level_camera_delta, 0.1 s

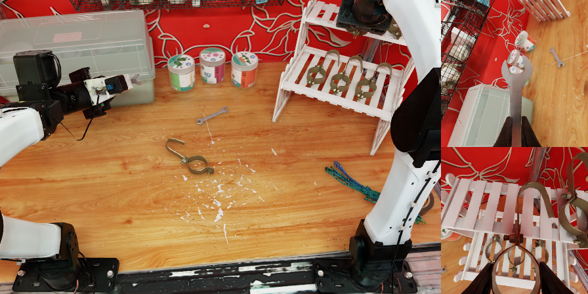R 314 392 706, 23 72 66, 94 0 -33, 50. L -228 492 608, 58 32 75, 28 78 -55, 10. Camera 708, 1 76 65, 100 -1 0

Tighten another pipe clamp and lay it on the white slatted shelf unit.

R528494545509509495457 L501502499499501499490
